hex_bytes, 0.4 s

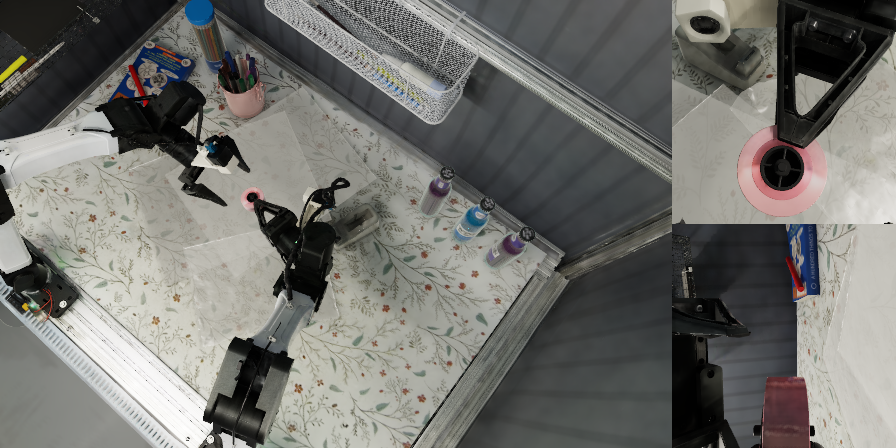R -151 978 334, -65 18 74, 12 98 -13, 17. L -209 953 376, 70 59 -41, -48 -5 -88, 80. Camera 1120, 0 96 29, 100 0 0

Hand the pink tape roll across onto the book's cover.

7F78007FE7FE804807FFF7F87F18DC8097FD802253
